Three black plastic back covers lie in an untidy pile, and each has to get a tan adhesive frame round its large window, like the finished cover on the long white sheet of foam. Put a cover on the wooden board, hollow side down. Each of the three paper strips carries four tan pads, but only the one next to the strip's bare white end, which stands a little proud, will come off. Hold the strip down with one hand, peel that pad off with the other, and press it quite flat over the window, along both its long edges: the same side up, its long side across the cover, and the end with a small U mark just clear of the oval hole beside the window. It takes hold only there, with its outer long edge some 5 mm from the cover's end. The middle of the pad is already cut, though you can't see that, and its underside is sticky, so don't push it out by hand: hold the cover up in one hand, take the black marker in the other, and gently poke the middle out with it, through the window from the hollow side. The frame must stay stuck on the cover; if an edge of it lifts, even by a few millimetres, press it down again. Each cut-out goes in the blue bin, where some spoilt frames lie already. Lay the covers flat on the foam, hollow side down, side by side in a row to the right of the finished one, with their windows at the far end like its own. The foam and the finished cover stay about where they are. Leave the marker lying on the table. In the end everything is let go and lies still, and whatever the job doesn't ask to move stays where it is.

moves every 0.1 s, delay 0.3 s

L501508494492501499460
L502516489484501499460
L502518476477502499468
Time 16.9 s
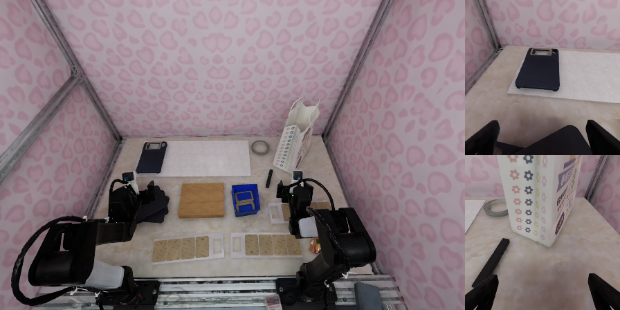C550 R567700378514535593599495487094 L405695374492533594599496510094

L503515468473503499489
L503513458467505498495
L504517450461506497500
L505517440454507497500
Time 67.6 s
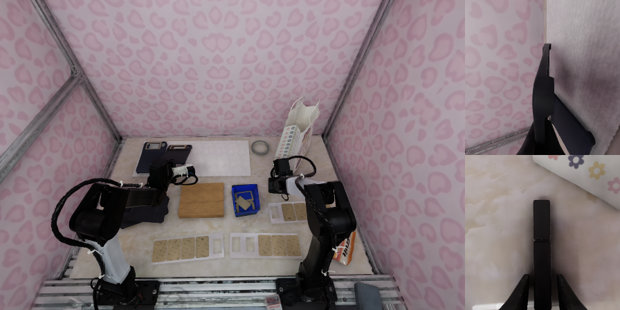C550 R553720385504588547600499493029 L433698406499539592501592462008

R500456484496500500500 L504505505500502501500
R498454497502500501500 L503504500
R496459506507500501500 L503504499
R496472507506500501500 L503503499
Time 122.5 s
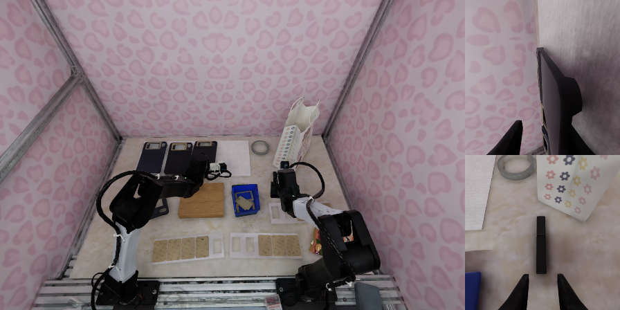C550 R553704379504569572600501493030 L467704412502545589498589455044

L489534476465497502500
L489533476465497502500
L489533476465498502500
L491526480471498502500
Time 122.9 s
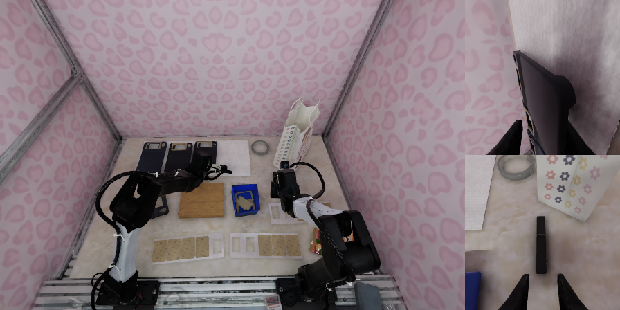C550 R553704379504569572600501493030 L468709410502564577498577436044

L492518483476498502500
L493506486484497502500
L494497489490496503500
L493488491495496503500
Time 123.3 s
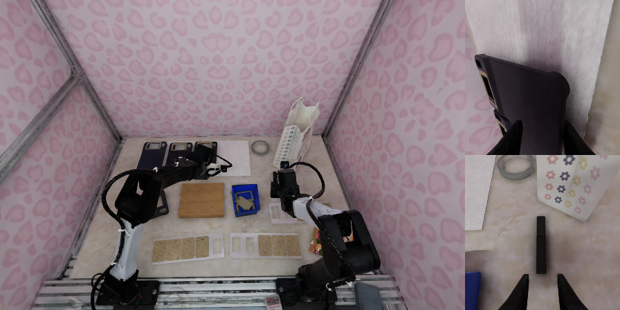C550 R553704379504569572600501493030 L467716407503582557499557418044

L493483492497497504500
L492472488499497503500
L491457487501497502500
L479448478500487496500
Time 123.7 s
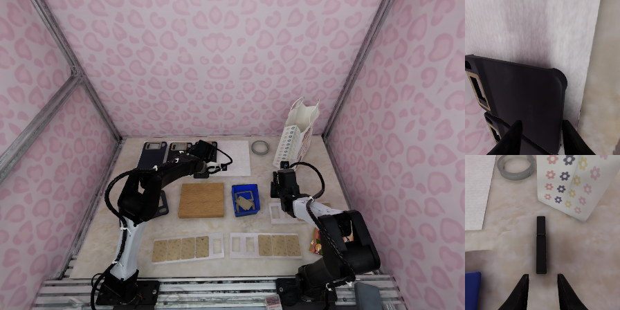C550 R553704379504569572600501493030 L468714406502586551500551414044

L468439471500476490500
L452447456499461482500
L439463444496451477500
L429483435493447475500
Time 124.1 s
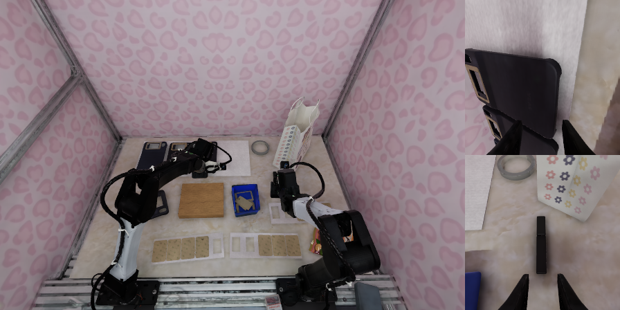C550 R553704379504569572600501493030 L465706402502587550508550414044

L429493435492447475500
L432498433492449475500
L434500432492451476500
L435501429491451476500
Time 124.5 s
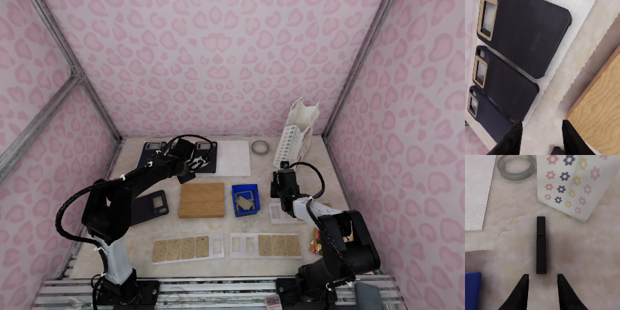C550 R553704379504569572600501493030 L446699386499589546557538427044

L435502427491451477500
L439504430491455477500
L443507432490459478500
L457507449492472486500
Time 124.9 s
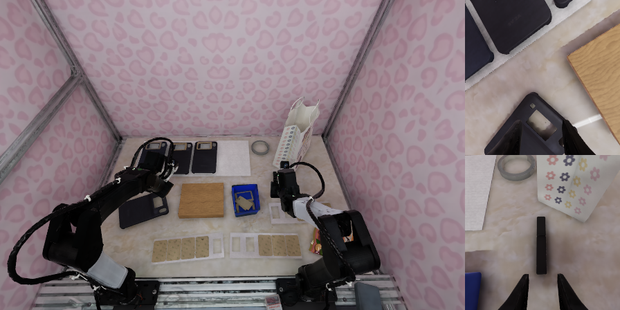C550 R553704379504569572600501493030 L424699367500592540592515464044

L471507463494483495500
L489506476495494499500
L497505481496498500500
L499503484496499501500
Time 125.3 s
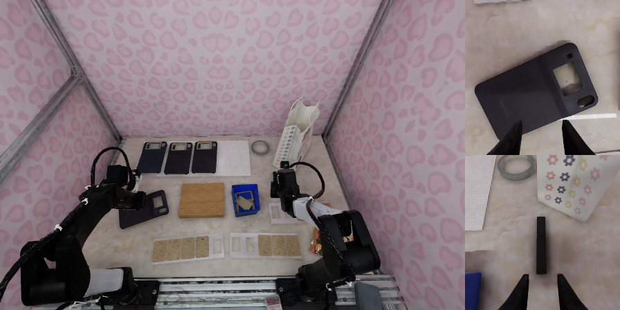C550 R553704379504569572600501494030 L406699353502593537600498501044

L498503485496499501500
L498503485496499502500
L498503485496499502500
L498502487497499502500
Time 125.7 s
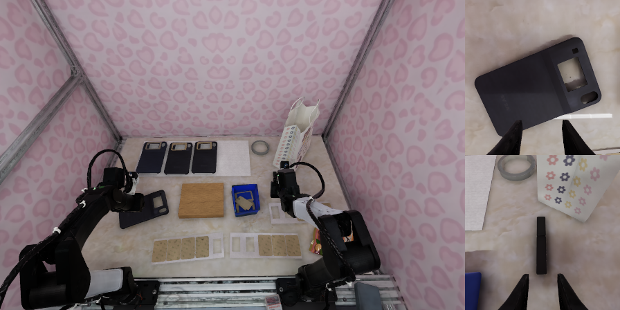C550 R553704379504569572600501494030 L406700352503593536600497501044

L497502491498499502500
L497502495
L498501498
hold
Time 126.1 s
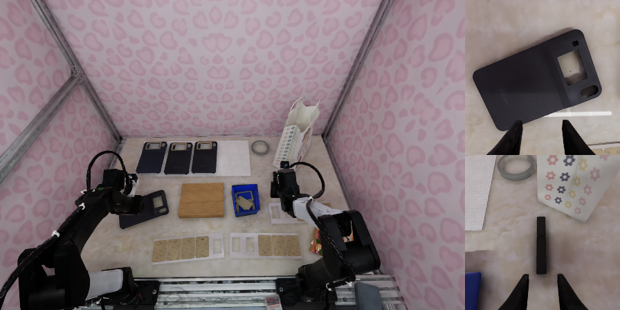C550 R553704379504569572600501494030 L407700349502594534600497501044

hold
hold
hold
hold
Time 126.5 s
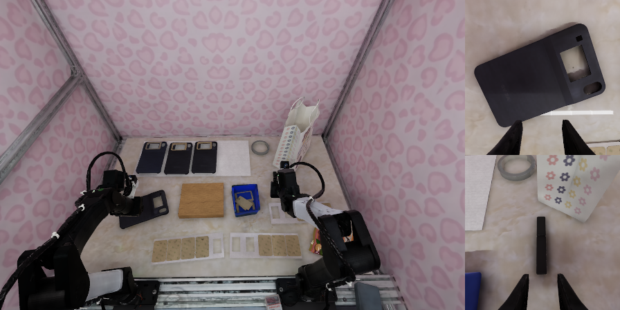C550 R553704379504569572600501494030 L406700348501594533600498502044

L503504502495496499500
L506509503491492499500
L523520515482477497500
L541526528477465495500
L550524539476464495500
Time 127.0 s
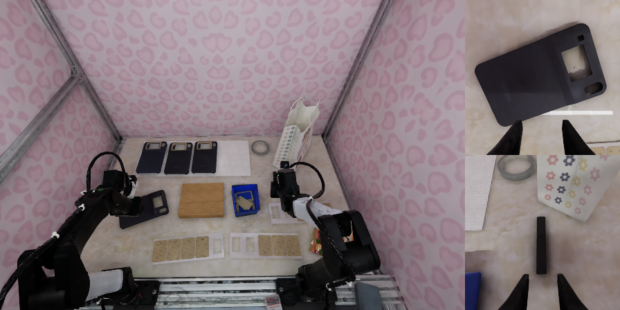C550 R553704379504569572600501494030 L406702348500596529600498506044

L547521538476465495500
L530516533486478497500
L519515528493490497500
L510517513497498498500
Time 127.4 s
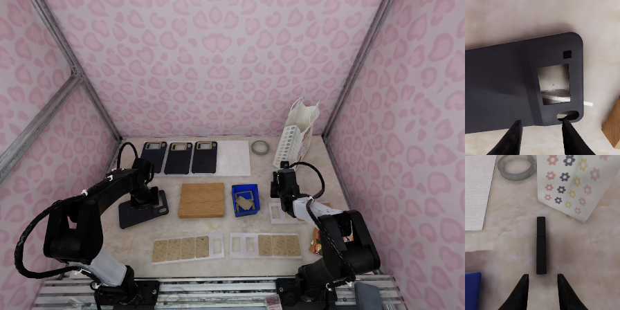C550 R553704379504569572600501494030 L419710359500600509596497528044

L507518508499501499500
L506516502498501499500
L505514497496501499500
L504513493495501499500
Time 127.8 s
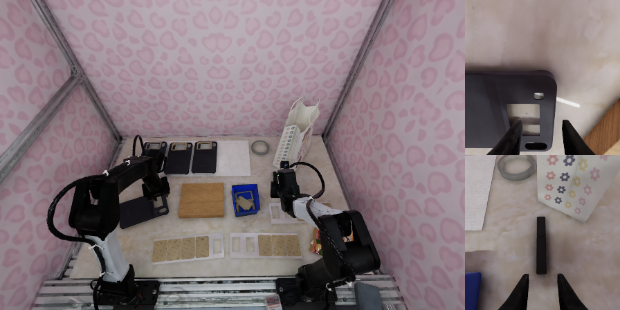C550 R553704379504569572600501494030 L423714368501600504592498540044

L504512492495501499500
L504510492495501499500
L504510493495501499500
L504509493495501499500
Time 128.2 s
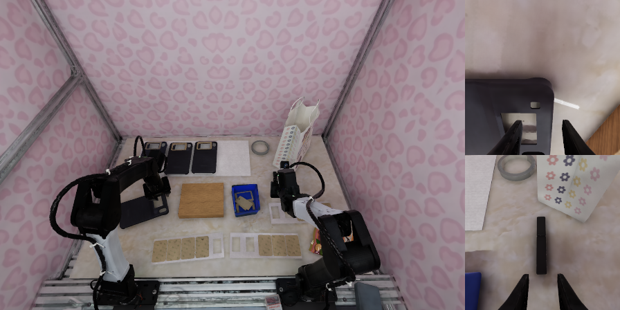C550 R553704379504569572600501494030 L423716370501600505592497540044

L504509493496501499500
L504508494496501500500
L503505495497501500500
L502503497
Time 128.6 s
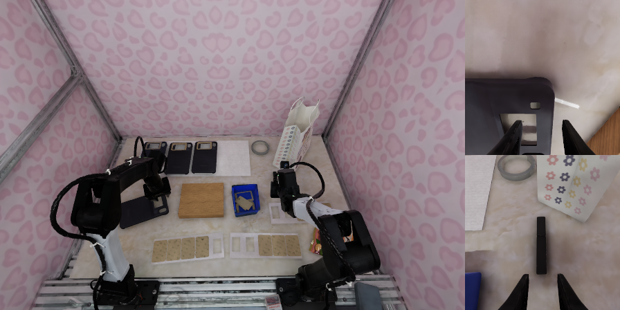C550 R553704379504569572600501494030 L424717369501600504592497540044

L500500498
hold
hold
hold
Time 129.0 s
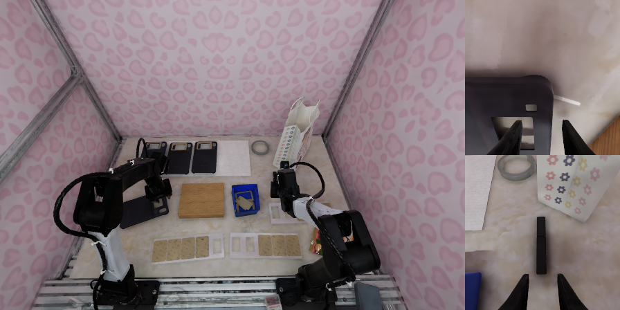C550 R553704379504569572600501494030 L425718368502600501592498539044

hold
hold
hold
L500499502501500500460
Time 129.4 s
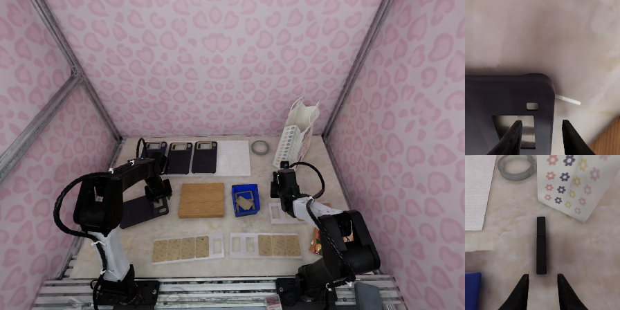C550 R553704379504569572600501494030 L425718367501600501592498539044

L500500502501500500460
L500499502500500500477
L500499502500500500484
L500491498498499501484
L501482495496498501484
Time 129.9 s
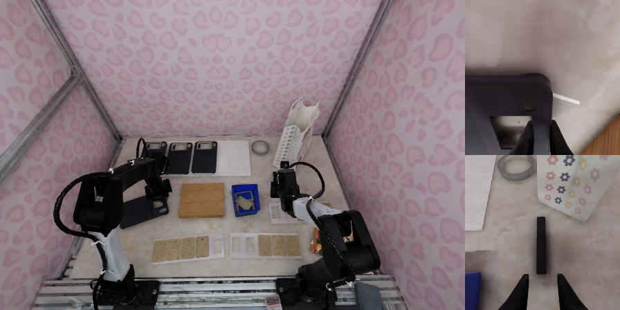C550 R553704379504569572600501494030 L425718368502600501592498539018

L512469495496485501490
L523460495497473502490
L542463501498456503490
L554468506498443504490
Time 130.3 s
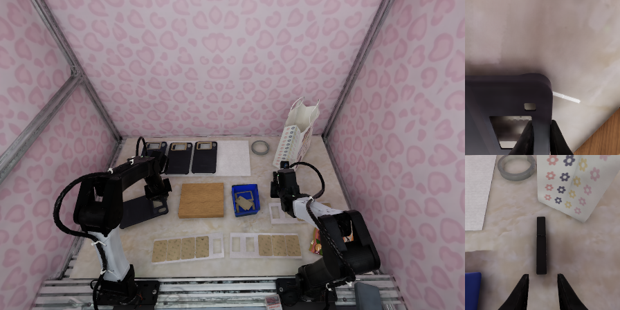C550 R553704379504569572600501494030 L425715367502600498591499542018

L563479514500433504490
L566492516499428504490
L562505516499432503490
L558510518500437503490
